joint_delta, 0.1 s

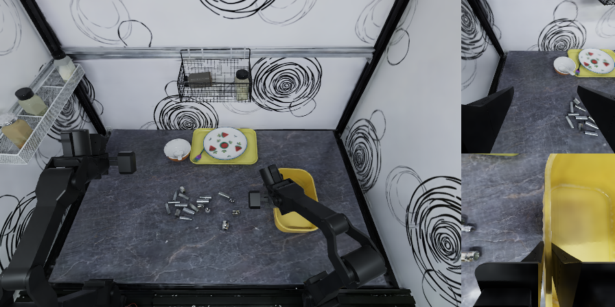R joints 22 88 50 -27 13 19, 329 -212 78, 47 -5 -88, -2 -100 5, 2. L joints 0 70 74 -43 0 0, 355 306 301, 77 1 -63, 1 -100 -1, 86. Camera -135 -49 906, 64 -1 -77, -1 -100 0

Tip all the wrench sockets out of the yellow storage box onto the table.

R476481458506507460498
